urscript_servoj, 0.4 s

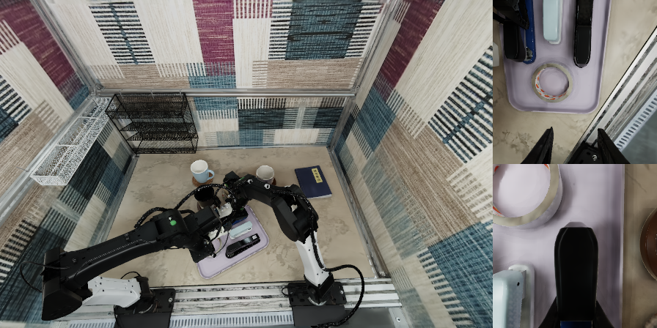R joints 39 122 89 -51 -23 -76, 291 7 37, -18 37 -91, 90 43 0, 24. L joints -61 77 67 -68 -1 1, 131 77 168, 10 -17 -98, -88 -48 -1, 43. Camera -103 -59 901, 63 -1 -78, -4 -100 -1
servoj([0.6729, 2.1352, 1.5529, -0.8838, -0.4017, -1.3350]) # right
rq_move(190) # right
servoj([-1.0616, 1.3420, 1.1703, -1.1887, -0.0168, 0.0150]) # left
rq_move(137) # left

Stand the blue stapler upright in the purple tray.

servoj([0.6712, 2.1325, 1.5481, -0.8724, -0.4032, -1.3369]) # right
rq_move(134) # right
rq_move(134) # left
